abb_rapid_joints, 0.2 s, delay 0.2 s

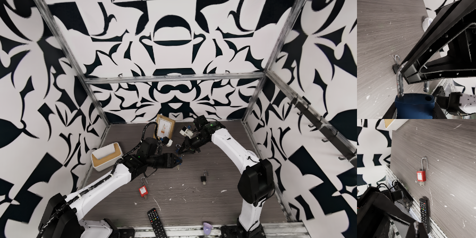R joints 23 108 101 -66 -50 16, 322 -24 235, -13 78 -62, 21 -59 -78, 5. L joints -36 83 62 -16 31 -38, 275 -8 224, 21 -82 -53, -34 -57 75, 37. Camera -62 -17 877, 70 0 -72, -2 -100 -2
T_ROB_R: MoveAbsJ [23.2,107.6,100.9,-66.5,-49.9,15.9], vmax, fine, tool0;
T_ROB_R: g_MoveTo 5.1;
T_ROB_L: MoveAbsJ [-35.9,82.9,61.7,-16.2,31.4,-38.2], vmax, fine, tool0;
T_ROB_L: g_MoveTo 37.1;

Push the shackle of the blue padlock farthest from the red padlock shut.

T_ROB_R: MoveAbsJ [25.0,112.7,105.8,-75.5,-47.8,17.5], vmax, fine, tool0;
T_ROB_R: g_MoveTo 0.0;
T_ROB_L: MoveAbsJ [-37.0,85.0,65.1,-24.8,30.5,-42.7], vmax, fine, tool0;
T_ROB_L: g_MoveTo 0.0;
